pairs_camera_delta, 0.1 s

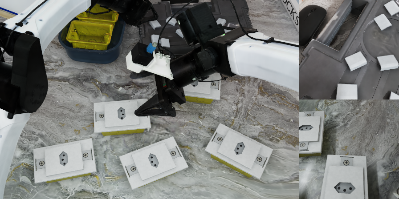R -24 -14 741, -84 39 39, -13 -83 55, 89. L -1 -221 880, 63 7 77, 51 71 -49, 39. Camera 746, 1 -54 -84

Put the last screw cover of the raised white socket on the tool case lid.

R: position x=+0 y=+0 z=+0 rotation rx=+0.0 ry=-0.1 rz=+0.0 grip=+1 | L: position x=-3 y=-15 z=-28 rotation rx=+2.6 ry=+1.5 rz=-0.4 grip=+1
